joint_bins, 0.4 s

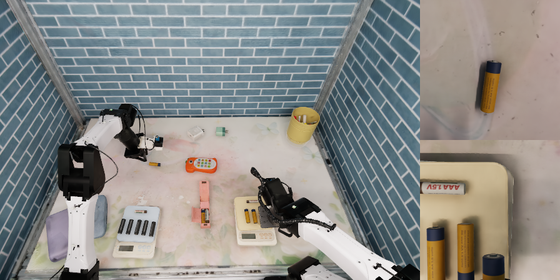R joints 25 56 31 -43 13 20, 207 -249 82, 43 -4 -90, 4 -100 6, 13. L joints -6 135 118 -67 15 85, 477 213 68, 7 -27 -96, -100 1 -8, 29. Camera -143 -31 866, 66 -2 -75, -3 -100 1

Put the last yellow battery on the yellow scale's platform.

120 123 117 134 126 125 0 127 148 164 108 127 139 83
